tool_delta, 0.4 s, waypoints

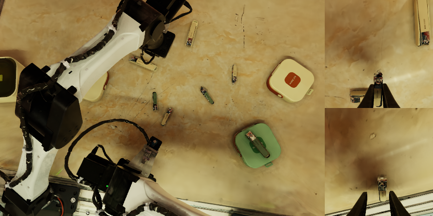R -74 741 -56, -1 100 0, 85 1 -52, 32. L -18 713 311, 8 98 19, 90 1 -44, 11. Camera 767, 0 98 18, 100 0 0

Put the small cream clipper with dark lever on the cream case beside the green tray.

R501506512499500499500 L463454462502504488489
